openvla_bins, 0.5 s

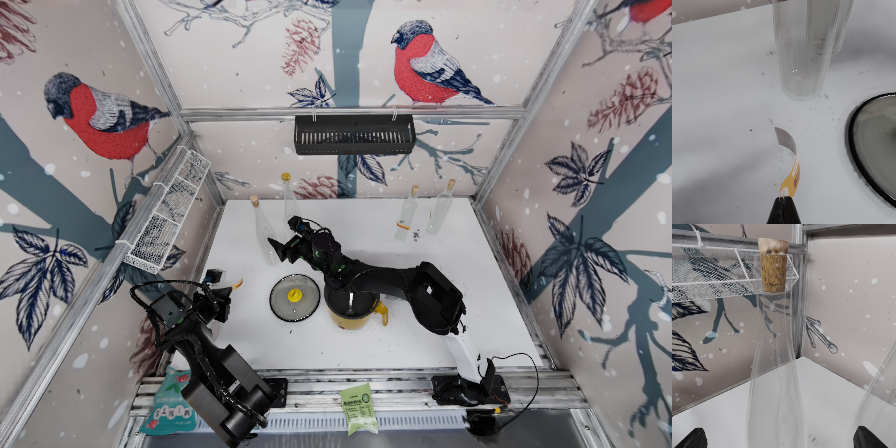R -163 26 823, -78 -48 40, 62 -60 50, 82. L -324 202 821, 25 -32 91, 95 28 -16, 1. Camera 879, 0 -64 -77

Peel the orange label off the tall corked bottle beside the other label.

128 127 128 128 128 128 221 109 178 103 80 115 137 0
